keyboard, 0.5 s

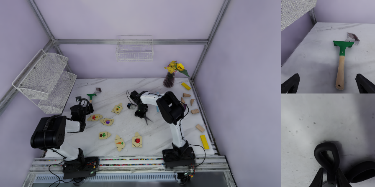R 10 891 482, 0 100 0, 42 0 91, 22. L -427 814 530, -28 38 88, 96 10 27, 94. Camera 904, 0 79 62, 100 0 0

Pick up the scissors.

R> x22
